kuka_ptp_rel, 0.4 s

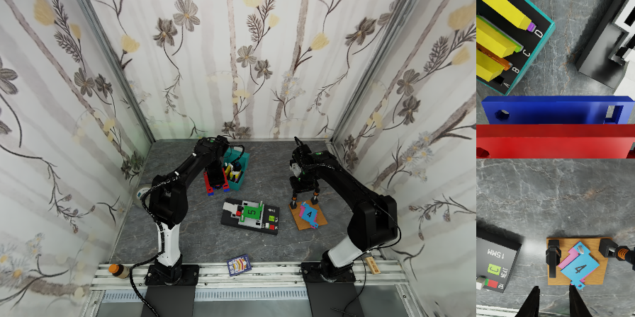R joints 16 93 78 -70 1 4, 298 -224 150, 8 1 -100, 20 -98 1, 29. L joints -24 115 104 -78 2 50, 354 142 144, 1 -2 -100, -97 -26 0, 60. Camera -130 52 908, 63 -1 -78, -2 -100 0

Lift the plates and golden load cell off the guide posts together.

R: GRIP(29.5)
L: PTP_REL {A1 7.53, A2 3.81, A3 1.74, A4 2.05, A5 -0.41, A6 -0.22}
L: GRIP(53.2)
